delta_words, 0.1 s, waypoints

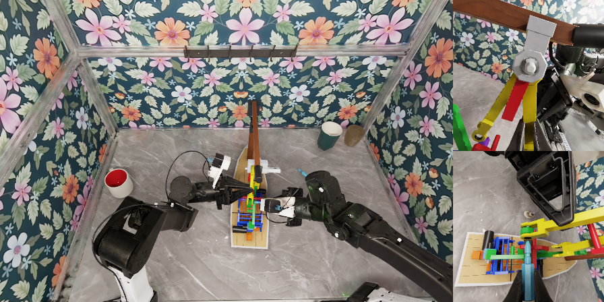R 125 692 362, -73 55 40, 8 -51 85, 12. L 61 658 392, 99 -14 0, -7 -47 -88, 11. Camera 900, 0 78 63, 100 0 0

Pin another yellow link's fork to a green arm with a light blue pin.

R left 7 up 1 tipaway 0 close 11 L right 0 tipaway 0 close 11
